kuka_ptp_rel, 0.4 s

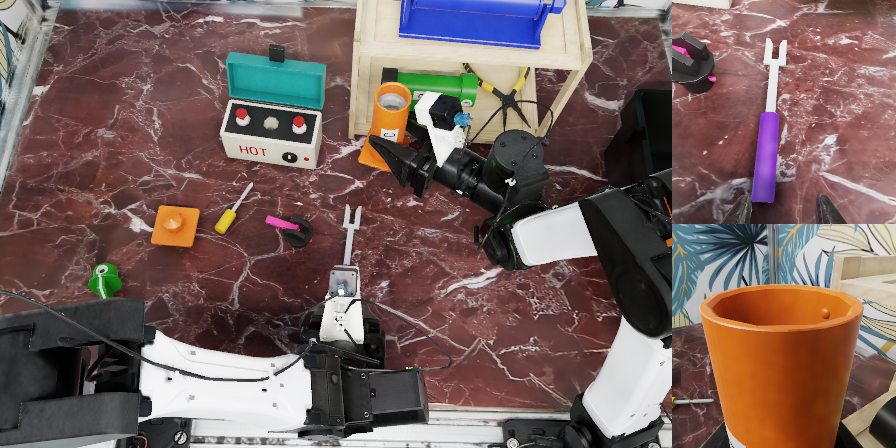R joints 22 109 39 70 -35 -1, 391 -46 149, 56 83 -3, 83 -56 0, 46. L joints -84 100 49 -23 -52 -76, 161 0 57, 78 -10 -62, -6 -99 9, 39. Camera -49 19 822, 41 0 -91, 2 -100 1

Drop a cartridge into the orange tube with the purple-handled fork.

R: PTP_REL {A1 0.00, A2 0.00, A3 0.00, A4 0.00, A5 -0.17, A6 0.00}
R: GRIP(0.2)
L: PTP_REL {A1 0.08, A2 -0.01, A3 -0.08, A4 0.45, A5 0.09, A6 0.18}
